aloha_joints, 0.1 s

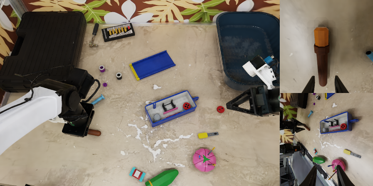R joints -5 81 64 -67 -49 -15, 261 -199 183, 12 75 -65, 26 -66 -71, 35. L joints -16 89 52 -51 0 -97, 244 234 40, 1 0 -100, 99 -17 1, 34. Camera 18 24 703, 47 5 -88, 3 -100 -4
[-0.282, 1.561, 0.903, -0.883, 0.001, -1.694, 0.36, -0.095, 1.413, 1.110, -1.167, -0.860, -0.254, 0.37]

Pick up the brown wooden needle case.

[-0.284, 1.592, 0.866, -0.826, 0.003, -1.693, 0.37, -0.095, 1.413, 1.110, -1.167, -0.860, -0.254, 0.37]
